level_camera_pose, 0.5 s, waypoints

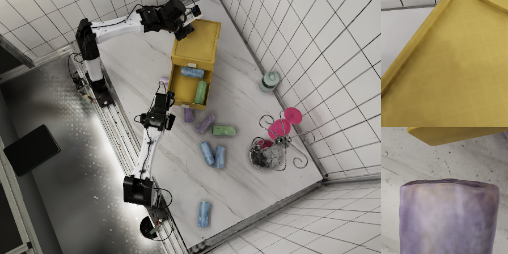R -119 1226 330, -2 95 31, 93 13 -34, 29. L 4 1155 707, 64 73 26, 38 0 -93, 0. Camera 1391, 0 97 23, 100 0 0
R470806332498595531593513466029 L501789427564573526538500407000

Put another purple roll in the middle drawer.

R491797368471583548592538490014 L500791426561575525538500407000
